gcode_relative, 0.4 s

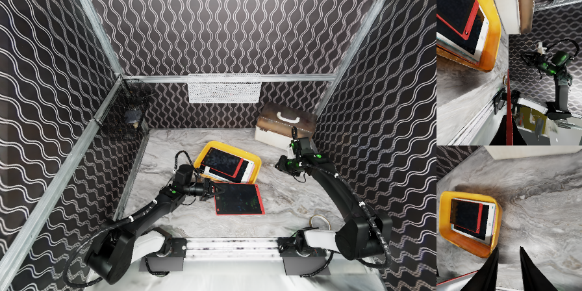R 312 -238 181, 44 20 -87, -23 -92 -33, 34. L 191 49 184, 5 -95 -30, 2 -30 96, 5. Camera -133 59 897, 63 0 -77, 0 -100 -1

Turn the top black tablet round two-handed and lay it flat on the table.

T1 G91 G1 X-0.7 Y-0.4 Z0.0 A0.0 B0.1 C0.2 S34.6
T2 G91 G1 X7.7 Y1.1 Z-61.9 A0.5 B-1.5 C1.8 S0.0
